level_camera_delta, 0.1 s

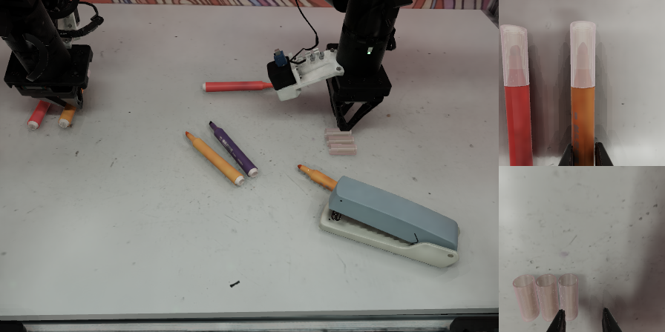R 147 380 475, -1 100 2, -5 -2 100, 30. L -256 391 511, -2 94 33, 100 1 3, 14. Camera 411, 2 71 70, 100 -3 0

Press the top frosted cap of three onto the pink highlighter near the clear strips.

R500507498498500500501 L500500500500500500486
